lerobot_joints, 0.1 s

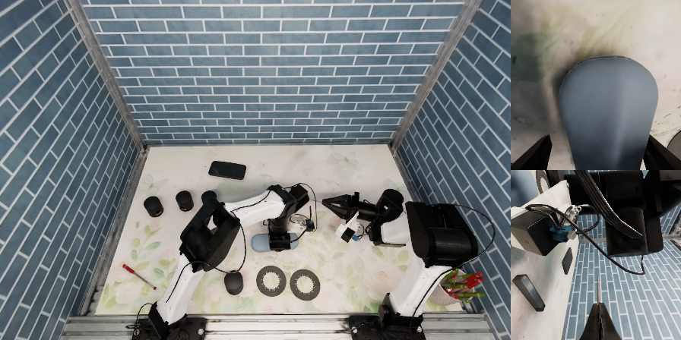R joints -5 106 31 73 -78 -91, 337 -170 156, 29 96 -1, 1 0 100, 2. L joints -49 126 97 -59 -1 37, 278 -14 30, 2 -1 -100, -100 -6 -2, 83. Camera -130 62 889, 64 0 -77, -1 -100 0
{"right_j1.pos": -4.6, "right_j2.pos": 106.2, "right_j3.pos": 31.1, "right_j4.pos": 73.4, "right_j5.pos": -78.2, "right_j6.pos": -91.2, "right_grip.pos": 2, "left_j1.pos": -49.4, "left_j2.pos": 126.2, "left_j3.pos": 96.7, "left_j4.pos": -59.3, "left_j5.pos": -0.5, "left_j6.pos": 37.4, "left_grip.pos": 90}

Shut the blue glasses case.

{"right_j1.pos": -4.6, "right_j2.pos": 106.2, "right_j3.pos": 31.1, "right_j4.pos": 73.4, "right_j5.pos": -78.2, "right_j6.pos": -91.2, "right_grip.pos": 0, "left_j1.pos": -49.8, "left_j2.pos": 124.1, "left_j3.pos": 96.5, "left_j4.pos": -63.1, "left_j5.pos": 0.0, "left_j6.pos": 37.1, "left_grip.pos": 91}
